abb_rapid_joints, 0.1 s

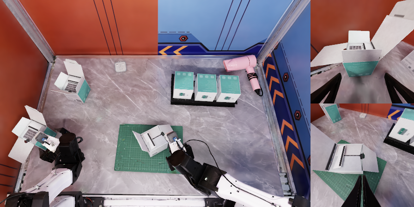R joints 58 66 32 -8 22 20, 221 -67 113, 68 38 -62, 48 -88 0, 4. L joints 2 73 11 30 -54 -30, 253 446 90, 48 82 -31, 87 -49 6, 93. Camera 6 -14 950, 44 1 -90, 1 -100 -1
T_ROB_R: MoveAbsJ [58.2,66.4,31.9,-7.8,22.2,19.7], vmax, fine, tool0;
T_ROB_R: g_MoveTo 3.7;
T_ROB_L: MoveAbsJ [1.6,72.8,11.2,30.0,-54.1,-29.7], vmax, fine, tool0;
T_ROB_L: g_MoveTo 93.2;

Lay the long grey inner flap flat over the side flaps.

T_ROB_R: MoveAbsJ [55.2,69.7,21.0,17.5,20.3,15.1], vmax, fine, tool0;
T_ROB_R: g_MoveTo 2.8;
T_ROB_L: g_MoveTo 93.6;
